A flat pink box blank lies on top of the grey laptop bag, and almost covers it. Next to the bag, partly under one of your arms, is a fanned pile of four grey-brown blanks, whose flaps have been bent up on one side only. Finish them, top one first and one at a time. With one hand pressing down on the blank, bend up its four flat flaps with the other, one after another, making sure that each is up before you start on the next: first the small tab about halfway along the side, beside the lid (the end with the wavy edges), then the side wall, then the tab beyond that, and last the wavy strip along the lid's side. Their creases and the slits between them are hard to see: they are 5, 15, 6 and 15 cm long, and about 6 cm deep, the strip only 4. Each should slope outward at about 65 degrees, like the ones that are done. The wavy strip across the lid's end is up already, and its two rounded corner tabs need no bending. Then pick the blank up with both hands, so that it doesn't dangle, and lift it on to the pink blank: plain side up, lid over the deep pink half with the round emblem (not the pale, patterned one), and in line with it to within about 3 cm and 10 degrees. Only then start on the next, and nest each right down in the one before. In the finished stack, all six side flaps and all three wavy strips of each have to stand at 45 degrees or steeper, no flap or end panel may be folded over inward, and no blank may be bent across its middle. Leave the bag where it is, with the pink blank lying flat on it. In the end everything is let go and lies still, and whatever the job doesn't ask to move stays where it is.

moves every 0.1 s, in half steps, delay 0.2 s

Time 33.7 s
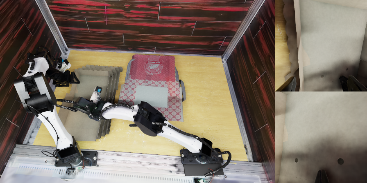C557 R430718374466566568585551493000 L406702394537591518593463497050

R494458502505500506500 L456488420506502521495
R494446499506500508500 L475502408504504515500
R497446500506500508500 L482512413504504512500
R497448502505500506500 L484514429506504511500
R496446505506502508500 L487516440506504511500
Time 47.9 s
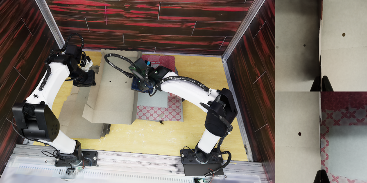C557 R503679375473586543594534490002 L448678378530593523595470495001

R577522514494498502499 L576520517493498498500
R557516509 L557520515
R554516509 L557518515
R557520512 L561518514494500499500
R575524513 L576520517
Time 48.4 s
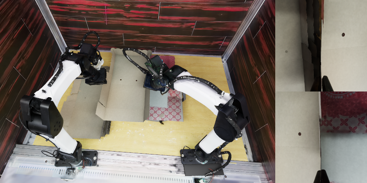C557 R515680377473586543593534490002 L461678381533592523594468495001

R554520509 L555522513
R552518508 L555522513496498501500
R556520510495496504499 L560520512494498499500
R569522511495496504499 L572522515494500499500
R553518507495498504499 L558524513
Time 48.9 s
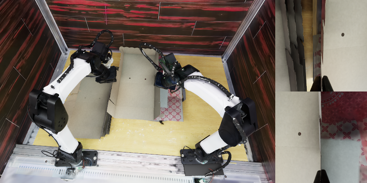C557 R529681380473586543593534490002 L474679384535591523594465495001

R540518507495496504499 L546524510
R532518506495496504499 L536522508494498502500
R534520504495496504499 L536522508494498502500
R527518502495496504499 L532524506494498502500
R521516501494496505499 L525524506494498502500
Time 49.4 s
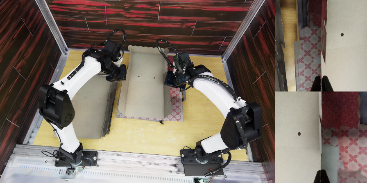C557 R541682383473586544593535490002 L485679386538590523593463495001

R514516502494496505499 L519524505492498503500
R512516499494498505499 L518524504494500505500
R510516497494498505499 L517524502494500505500
R510516497494496505499 L516526501494500505500
R510516497494496505499 L516526501492500503500
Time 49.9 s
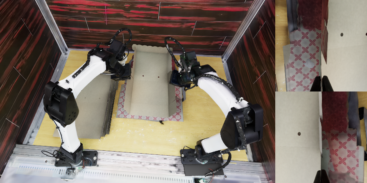C557 R546682384473586544593535490002 L490679388539589523592462494001

R505516496494496505499 L510526500492500503500
R498516494494498505499 L504526499494500505500
R494516495492498503499 L500524497494500505500
R492516493492498503499 L499524498494500505500
R494514495492498503499 L499524498494500505500
